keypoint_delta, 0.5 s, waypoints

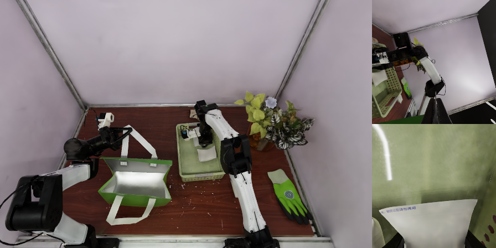R 83 862 589, -3 100 5, -10 -5 99, 53. L -221 598 456, 91 -18 37, -7 -96 -29, 3. Camera 885, -1 77 63, 100 1 0

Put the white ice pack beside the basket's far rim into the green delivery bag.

R492348429464496567475491489 L500500500500504501500496499
